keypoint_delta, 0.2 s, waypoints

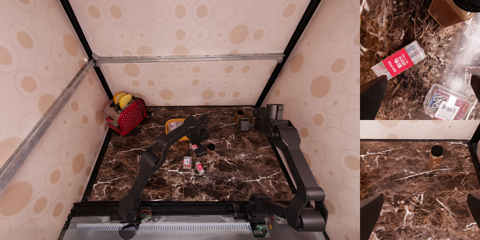R 363 591 477, 1 65 76, 100 -1 -1, 86. L 91 786 446, 16 99 1, 34 -4 -94, 83. Camera 876, 0 77 64, 100 1 0

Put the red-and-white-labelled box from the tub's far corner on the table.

R500500500500500500500500500 L430499584525496519533490512
